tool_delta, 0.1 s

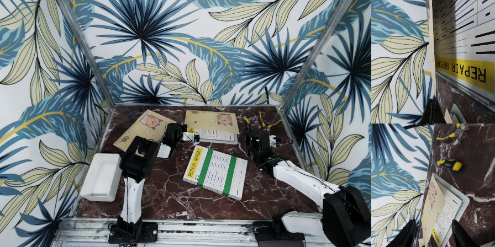R 306 728 489, 10 49 87, 20 84 -50, 50. L -8 817 621, 40 34 85, -9 94 -33, 2. Camera 896, -1 79 62, 100 1 0

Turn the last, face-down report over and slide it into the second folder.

R499499500500500500501 L501506502501499502498
